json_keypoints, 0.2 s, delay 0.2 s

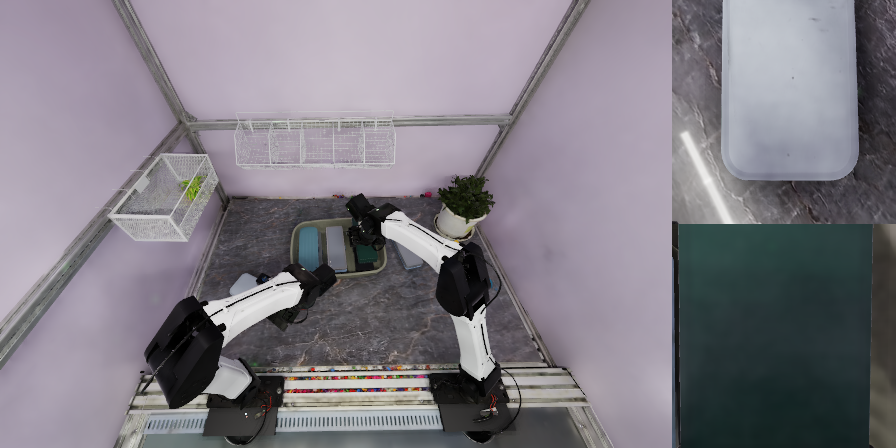R 438 -50 103, 39 0 -92, 6 -100 2, 68. L 213 216 83, 23 44 -87, 88 -48 -2, 88. Camera -53 57 795, 63 0 -77, -1 -100 -1
{"right": {"points": [391.4, -50.4, 213.5, 434.9, -6.2, 101.8, 440.5, -93.7, 103.8]}, "left": {"points": [185.5, 163.1, 186.7, 260.1, 190.1, 81.6, 165.2, 242.4, 83.5]}}

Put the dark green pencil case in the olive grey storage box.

{"right": {"points": [390.5, -46.2, 165.4, 437.2, -22.6, 55.0, 439.3, -68.7, 55.7]}, "left": {"points": [185.3, 162.9, 186.5, 260.5, 189.7, 81.5, 164.8, 242.7, 83.6]}}
